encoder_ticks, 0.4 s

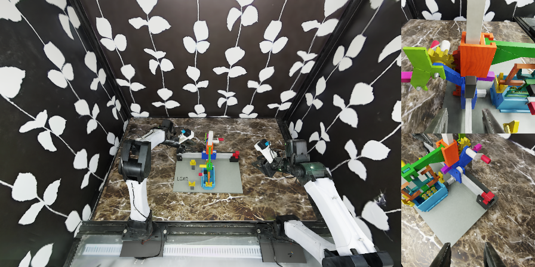R joints 7 56 56 -51 -28 -29, 247 -198 235, 50 53 -68, 71 -70 -2, 33. L joints -8 118 83 -42 66 72, 387 95 138, -2 -92 -39, -100 0 5, 37. Camera -124 59 883, 63 0 -77, 1 -100 1
2130,2685,2680,1465,1731,1719,33,1956,3390,2995,1574,2797,2862,37

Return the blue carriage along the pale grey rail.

2128,2690,2679,1472,1731,1715,34,1949,3363,2984,1585,2778,2863,38
